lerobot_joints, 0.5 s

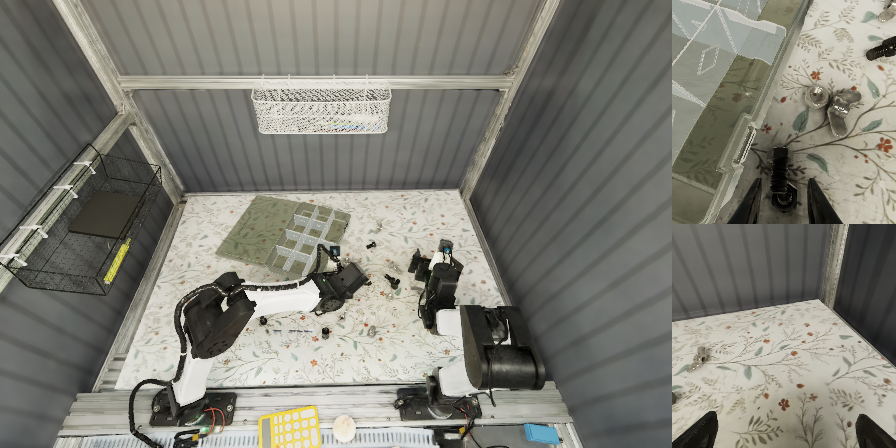R joints -3 84 16 53 11 5, 370 -353 110, 94 -24 -26, -25 -97 -4, 94. L joints -58 120 80 -21 -34 -48, 332 -56 45, 69 -5 -73, -4 -100 3, 32. Camera -124 -50 874, 63 -1 -77, -2 -100 -1
{"right_j1.pos": -3.4, "right_j2.pos": 83.9, "right_j3.pos": 16.3, "right_j4.pos": 52.9, "right_j5.pos": 11.1, "right_j6.pos": 4.8, "right_grip.pos": 100, "left_j1.pos": -58.4, "left_j2.pos": 119.6, "left_j3.pos": 79.8, "left_j4.pos": -20.9, "left_j5.pos": -34.3, "left_j6.pos": -47.5, "left_grip.pos": 35}

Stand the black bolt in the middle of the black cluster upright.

{"right_j1.pos": -3.4, "right_j2.pos": 83.9, "right_j3.pos": 16.3, "right_j4.pos": 52.9, "right_j5.pos": 11.1, "right_j6.pos": 4.8, "right_grip.pos": 100, "left_j1.pos": -58.3, "left_j2.pos": 121.5, "left_j3.pos": 79.6, "left_j4.pos": -20.9, "left_j5.pos": -33.2, "left_j6.pos": -47.1, "left_grip.pos": 35}
